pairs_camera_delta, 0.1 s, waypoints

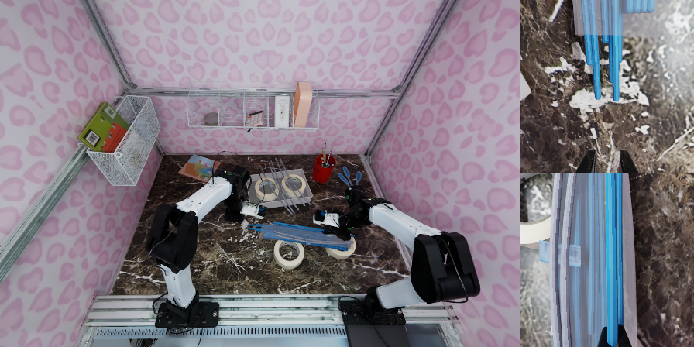R 256 226 846, -50 50 71, 15 -75 64, 2. L -78 180 855, 14 66 74, -16 75 -64, 18. Camera 871, 0 -64 -77

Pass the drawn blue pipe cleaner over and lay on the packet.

R: position x=+0 y=+0 z=-1 rotation rx=+0.1 ry=+0.2 rz=-0.3 grip=-2 | L: position x=+0 y=+0 z=+0 rotation rx=-0.2 ry=-0.2 rz=-0.1 grip=-1
